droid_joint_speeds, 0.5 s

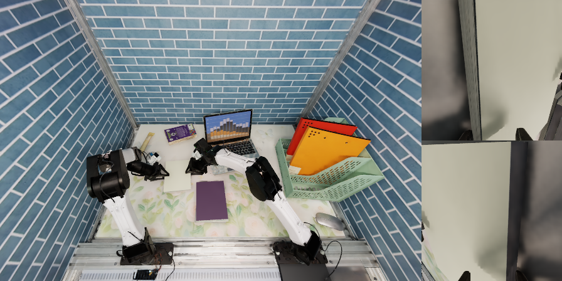R joints 44 148 121 -36 -32 47, 365 167 23, -8 66 -75, 5 -74 -67, 34. L joints 19 121 74 -54 43 16, 345 299 23, 6 -69 -72, 9 -72 69, 32. Camera -55 60 800, 64 -1 -77, -1 -100 1

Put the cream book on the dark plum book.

[-0.01, -0.06, 0.09, -0.18, 0.01, 0.01, 0.64, -0.01, -0.14, 0.15, -0.29, 0.04, 0.01, 0.65]
